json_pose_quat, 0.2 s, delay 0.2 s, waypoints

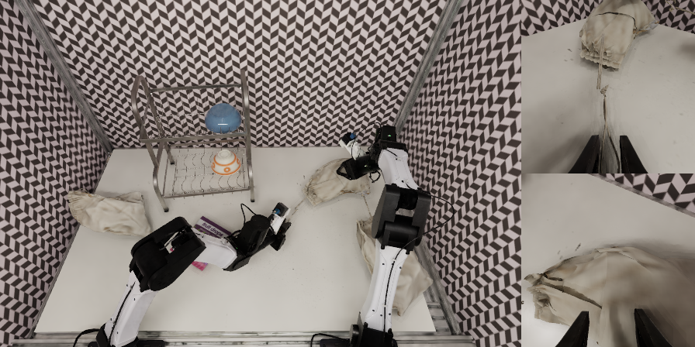R 546 -346 100, 44 43 -79, 56 -82 -13, 43. L 368 -132 37, 65 -65 -39, -71 -71 1, 17. Camera -112 -52 889, 63 0 -78, -1 -100 -1
{"right": {"position": [0.546, -0.346, 0.100], "rotation": [0.155, -0.909, -0.257, -0.288], "gripper": 0.043}, "left": {"position": [0.368, -0.132, 0.037], "rotation": [0.214, 0.772, -0.317, 0.508], "gripper": 0.017}}

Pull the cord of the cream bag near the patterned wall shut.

{"right": {"position": [0.523, -0.370, 0.140], "rotation": [0.140, -0.913, -0.255, -0.287], "gripper": 0.048}, "left": {"position": [0.368, -0.131, 0.041], "rotation": [0.203, 0.773, -0.309, 0.515], "gripper": 0.040}}
